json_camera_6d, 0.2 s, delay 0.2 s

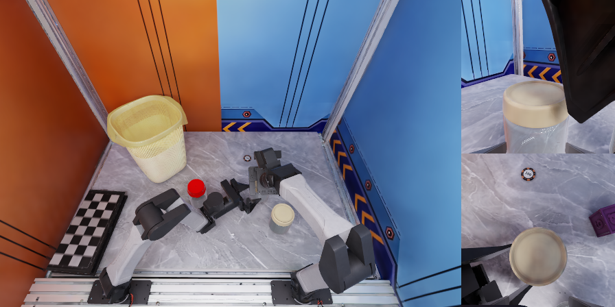R 127 149 853, -4 16 99, 100 -3 4, 74. L 96 167 942, 85 -44 29, 53 65 -54, 70. Camera 881, 0 -64 -77
{"right": {"position": [0.127, 0.149, 0.853], "rotation": [-0.040, -0.987, 0.156, 0.999, -0.034, 0.041], "gripper": 0.074}, "left": {"position": [0.096, 0.167, 0.942], "rotation": [-0.050, -0.612, -0.789, 0.528, 0.655, -0.541], "gripper": 0.070}}

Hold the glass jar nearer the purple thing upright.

{"right": {"position": [0.126, 0.150, 0.868], "rotation": [-0.040, -0.986, 0.161, 0.999, -0.034, 0.038], "gripper": 0.074}, "left": {"position": [0.096, 0.171, 0.946], "rotation": [-0.037, -0.617, -0.786, 0.523, 0.658, -0.541], "gripper": 0.060}}
